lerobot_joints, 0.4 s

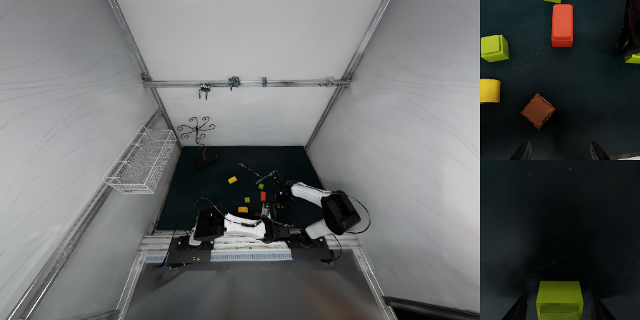R joints 24 87 44 -47 -1 38, 204 -211 18, 0 1 -100, -23 -97 -1, 54. L joints -91 112 78 -49 -38 -79, 102 -77 72, 62 -10 -78, -16 -99 0, 52. Camera -133 65 886, 64 -1 -77, -2 -100 0
{"right_j1.pos": 24.0, "right_j2.pos": 86.6, "right_j3.pos": 43.7, "right_j4.pos": -47.4, "right_j5.pos": -0.5, "right_j6.pos": 37.7, "right_grip.pos": 58, "left_j1.pos": -90.7, "left_j2.pos": 112.1, "left_j3.pos": 78.3, "left_j4.pos": -48.8, "left_j5.pos": -38.3, "left_j6.pos": -78.6, "left_grip.pos": 56}

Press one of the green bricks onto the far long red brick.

{"right_j1.pos": 24.1, "right_j2.pos": 86.6, "right_j3.pos": 43.6, "right_j4.pos": -47.2, "right_j5.pos": -0.4, "right_j6.pos": 37.4, "right_grip.pos": 0, "left_j1.pos": -90.7, "left_j2.pos": 112.1, "left_j3.pos": 78.3, "left_j4.pos": -48.8, "left_j5.pos": -38.2, "left_j6.pos": -78.6, "left_grip.pos": 57}
